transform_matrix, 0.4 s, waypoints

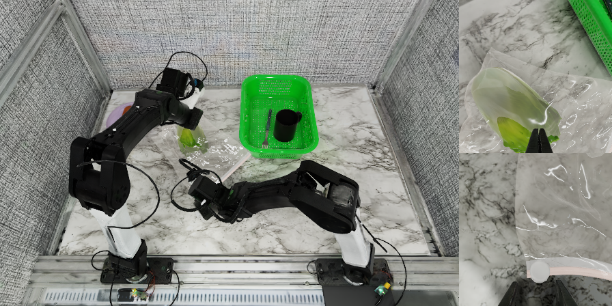R 221 128 15, 45 43 -79, 69 -72 0, 30. L 438 159 161, 48 -25 -84, -47 -88 0, 0. Camera -174 17 863, 56 3 -83, 1 -100 -3
right matrix: 0.566 0.693 0.446 0.221 0.545 -0.721 0.428 0.128 0.618 0.001 -0.786 0.015; gripper: 0.030
left matrix: 0.741 -0.472 0.478 0.438 -0.398 -0.882 -0.254 0.159 0.541 -0.002 -0.841 0.161; gripper: 0.000

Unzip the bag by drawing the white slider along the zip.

right matrix: 0.566 0.694 0.444 0.221 0.549 -0.720 0.425 0.125 0.615 0.003 -0.789 0.011
left matrix: 0.742 -0.471 0.478 0.438 -0.397 -0.882 -0.253 0.159 0.541 -0.002 -0.841 0.161
